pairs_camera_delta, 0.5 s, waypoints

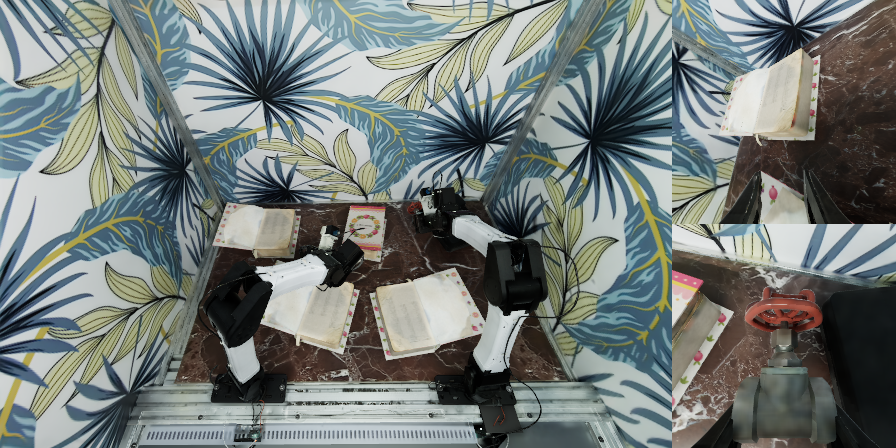R 315 -8 1004, -9 1 100, 98 -20 9, 58. L -95 88 888, -53 -29 80, 72 34 60, 32. Camera 879, -3 -64 -77

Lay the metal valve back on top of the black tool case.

R: position x=+60 y=-45 z=-14 rotation rx=+9.3 ry=+1.5 rz=+4.3 grip=-41 | L: position x=+0 y=+0 z=+0 rotation rx=-0.1 ry=+0.0 rz=+0.0 grip=+1
